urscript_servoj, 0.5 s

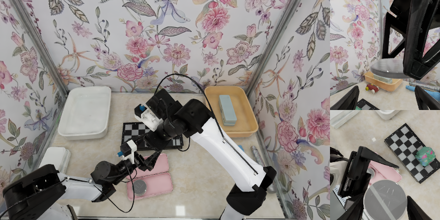R joints 50 97 121 -84 -2 -4, 230 -18 319, 28 40 -87, 81 -58 0, 63. L joints -53 87 22 85 0 0, 239 -8 264, 58 -75 33, -79 -61 0, 83. Camera -128 -48 898, 64 -1 -77, 0 -100 1
servoj([0.8753, 1.7002, 2.1036, -1.4729, -0.0424, -0.0739]) # right
rq_move(85) # right
servoj([-0.9168, 1.5222, 0.3841, 1.4860, -0.0055, -0.0075]) # left
rq_move(29) # left

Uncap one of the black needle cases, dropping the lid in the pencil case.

servoj([0.8777, 1.7067, 2.1202, -1.4766, -0.0384, -0.0545]) # right
rq_move(125) # right
servoj([-0.9301, 1.5329, 0.4085, 1.5083, 0.0002, -0.0122]) # left
rq_move(31) # left
